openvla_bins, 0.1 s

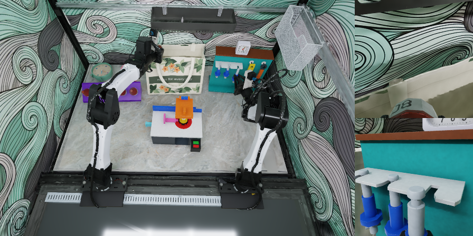R 311 -216 1021, -37 -85 37, 93 -31 21, 16. L -98 -352 1005, 31 -57 76, 94 29 -16, 44. Camera 931, 1 -51 -86

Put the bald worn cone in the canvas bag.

128 128 128 128 128 128 0 128 128 128 128 128 128 0
